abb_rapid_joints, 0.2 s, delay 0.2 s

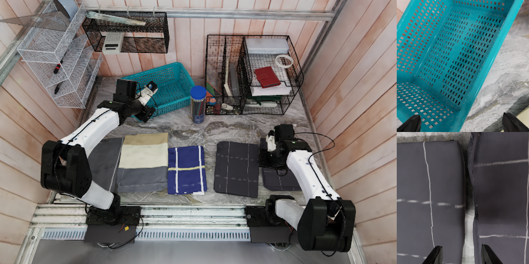R joints -2 60 36 -50 -7 6, 200 -287 73, 26 12 -96, -10 -98 -16, 37. L joints -12 87 65 -23 1 30, 414 210 173, 68 -17 -72, -55 -76 -34, 76. Camera -182 -14 909, 53 0 -85, 1 -100 1
T_ROB_R: MoveAbsJ [-1.9,60.1,36.3,-50.5,-7.2,6.0], vmax, fine, tool0;
T_ROB_R: g_MoveTo 36.9;
T_ROB_L: MoveAbsJ [-12.5,86.6,64.8,-23.4,1.0,30.4], vmax, fine, tool0;
T_ROB_L: g_MoveTo 76.2;

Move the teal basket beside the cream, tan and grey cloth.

T_ROB_R: MoveAbsJ [-2.2,60.0,35.8,-53.3,-8.7,5.4], vmax, fine, tool0;
T_ROB_R: g_MoveTo 36.2;
T_ROB_L: MoveAbsJ [-20.1,108.5,93.2,-47.6,3.8,45.5], vmax, fine, tool0;
T_ROB_L: g_MoveTo 60.4;
